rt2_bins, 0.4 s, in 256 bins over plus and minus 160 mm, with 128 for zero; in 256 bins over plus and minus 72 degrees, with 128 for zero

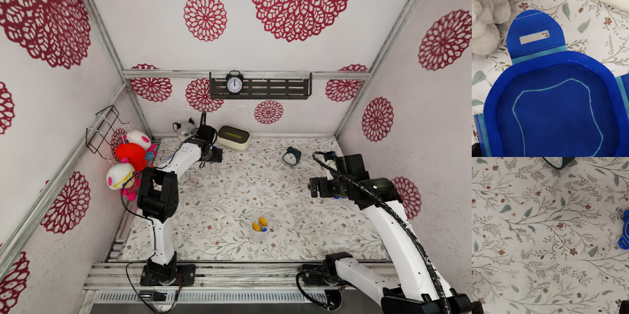R 248 -269 261, 57 4 -82, 8 -100 0, 92. L 484 183 136, 50 -1 -87, -2 -100 0, 93. Camera -130 53 879, 64 0 -77, 0 -100 0

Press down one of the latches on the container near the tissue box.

0 128 128 128 128 128 128 0 128 128 128 128 128 128 0
